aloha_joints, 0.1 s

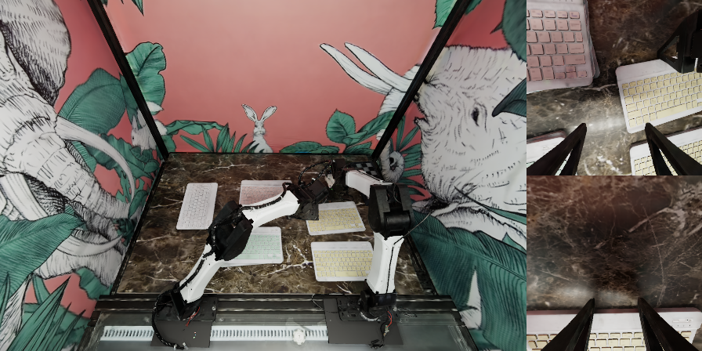R joints 6 121 85 -43 0 0, 436 -262 14, 19 1 -98, 9 -100 0, 56. L joints -53 131 112 -51 -11 -48, 326 -110 77, 34 -19 -92, -11 -98 16, 78. Camera -132 60 869, 64 -1 -77, 0 -100 1
[-0.931, 2.280, 1.953, -0.882, -0.186, -0.835, 0.85, 0.113, 2.111, 1.491, -0.751, -0.002, -0.004, 0.62]

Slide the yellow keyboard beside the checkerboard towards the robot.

[-0.931, 2.280, 1.953, -0.882, -0.186, -0.835, 0.85, 0.111, 2.098, 1.500, -0.746, 0.002, 0.019, 0.62]
